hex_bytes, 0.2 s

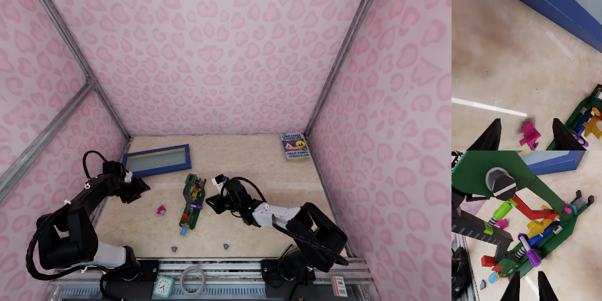R -85 775 364, -80 49 35, 59 55 59, 20. L -403 800 419, 28 90 35, 78 -42 46, 56. Camera 884, -1 77 64, 100 2 0

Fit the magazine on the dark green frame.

7B18297E27167C767ECBE8876A5813844949935686
